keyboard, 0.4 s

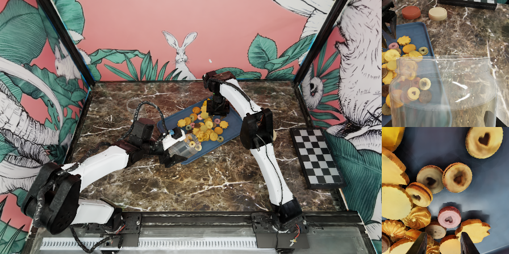R 109 826 601, 0 100 0, 100 0 -7, 36. L -49 742 387, 82 53 21, 25 -2 -97, 82. Camera 871, -1 83 55, 100 2 0

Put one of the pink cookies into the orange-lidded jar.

R> f7 L> x41
